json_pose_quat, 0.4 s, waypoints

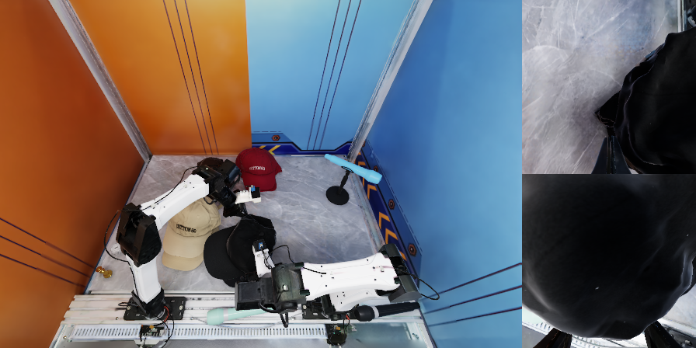R 64 -67 176, 49 21 -85, 31 -95 -5, 62. L 282 -4 161, -14 -53 -83, -98 -5 20, 3. Camera -134 -64 891, 65 0 -76, 0 -100 0
{"right": {"position": [0.064, -0.067, 0.176], "rotation": [0.069, -0.950, -0.146, -0.267], "gripper": 0.062}, "left": {"position": [0.282, -0.004, 0.161], "rotation": [0.257, 0.712, -0.640, 0.131], "gripper": 0.003}}

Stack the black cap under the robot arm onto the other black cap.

{"right": {"position": [0.092, -0.083, 0.151], "rotation": [0.058, -0.930, -0.141, -0.336], "gripper": 0.061}, "left": {"position": [0.243, -0.002, 0.138], "rotation": [0.310, 0.715, -0.618, 0.108]}}
